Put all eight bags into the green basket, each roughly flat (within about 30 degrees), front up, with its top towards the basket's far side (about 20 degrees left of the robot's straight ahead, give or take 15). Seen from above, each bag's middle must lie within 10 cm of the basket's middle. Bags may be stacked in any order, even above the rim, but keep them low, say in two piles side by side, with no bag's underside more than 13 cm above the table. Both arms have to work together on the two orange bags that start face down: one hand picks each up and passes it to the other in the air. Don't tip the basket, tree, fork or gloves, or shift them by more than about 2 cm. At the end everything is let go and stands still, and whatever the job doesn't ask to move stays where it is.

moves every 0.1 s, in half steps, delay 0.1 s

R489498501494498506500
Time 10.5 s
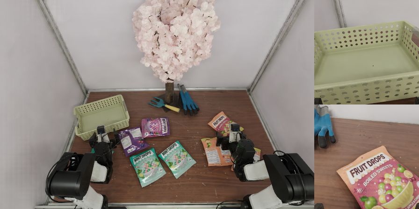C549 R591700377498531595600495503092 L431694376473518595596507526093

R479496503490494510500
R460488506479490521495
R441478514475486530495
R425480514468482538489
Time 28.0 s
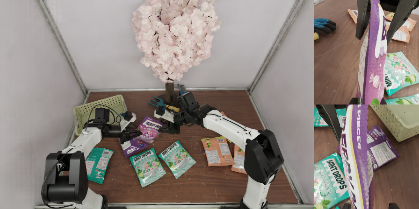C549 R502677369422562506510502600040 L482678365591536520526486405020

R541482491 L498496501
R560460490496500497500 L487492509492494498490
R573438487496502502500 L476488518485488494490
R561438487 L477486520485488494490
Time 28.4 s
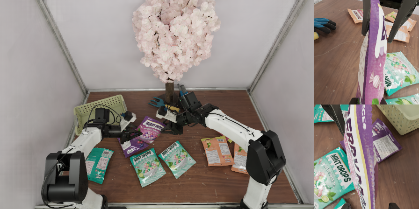C549 R507676368424564505511505599040 L481678365591536520527484405020

R521460475488504507500 L462478535477482492490
R484486463478510510500 L453474544470476487490
R455508456466516512500 L442474552462470484490
R441518450459522513500 L439478552455468481490
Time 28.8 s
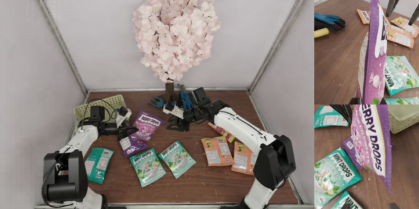C549 R511670367423563507517509598040 L476676370590536526536475410020

R435516456459526516500 L440478549453470480490
R435514465459532516500 L443478550452470479490
R434510472461536517500 L440480549453468478490
R435508477461536517500 L442484548452468479490
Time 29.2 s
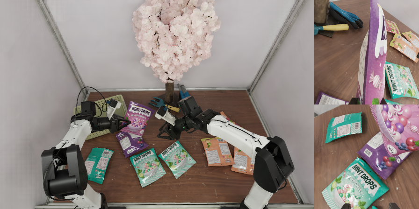C549 R499675357420560502528534590040 L465672379586537535550454427020

R435506477461538517500 L440488549452466479490
R434508479461538517500 L438490553452466479490
R434512479461538517500 L435496552452466479490
R435518481461538517500 L431500554451464481490
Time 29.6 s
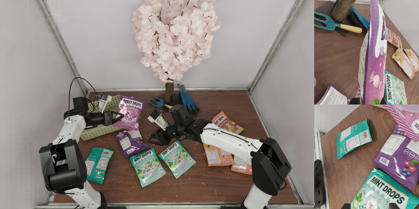C549 R489676351417555504538552577040 L456670386583537542555435448020

R434524484460538515500 L431506554449464482490
R432532485459538513500 L431510554450462484490
R432538485458538511500 L430516555450462484490
R433544482457538510500 L429520553450462484490
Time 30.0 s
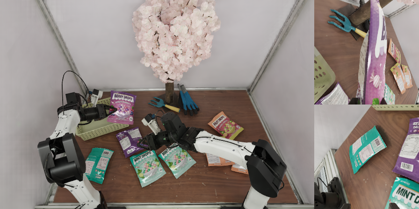C549 R478676346414550507544568559040 L446670393578540548556422473020

R434544484458538511500 L427522554450462484490
R435542486458538511500 L427524554451462486490
R435540486458540511500 L428526551451462486490
R435538486459540513500 L428530551451462486490
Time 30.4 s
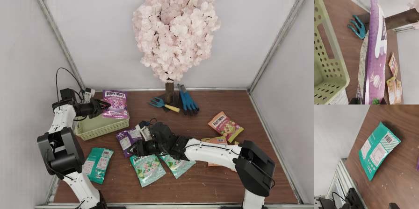C549 R469680340413548509548579539040 L438671400574544551553415497020

R433532487460540515500 L429532546451462486490
R435522490465538515500 L435532540457466487490
R448510501474530514500 L449528528465474490490
R455504506480528513500 L464524518474482494490
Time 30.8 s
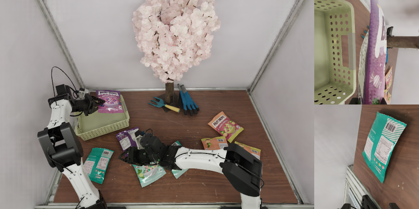C549 R460686334413548512549586514040 L429674407568550553546414522020

R462504510483524511500 L475520509482488496490
R464510506484522509500 L481518506487490498490
R467516502486518508500 L482516508490492499490
R471516502489516506500 L480516509493494499490
